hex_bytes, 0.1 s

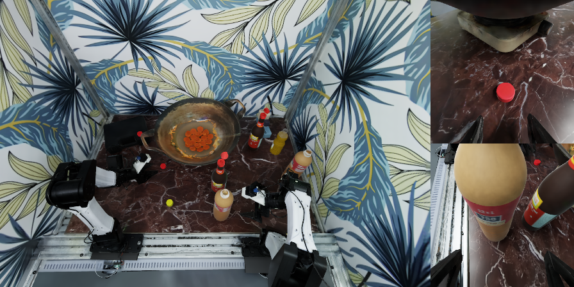R 143 740 259, -79 59 16, 17 -4 98, 92. L -286 869 470, 71 48 52, 60 -2 -80, 49. Camera 902, 3 81 59, 100 -4 0

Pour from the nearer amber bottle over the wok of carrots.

8008008008067F77F70008008008008008008007BB
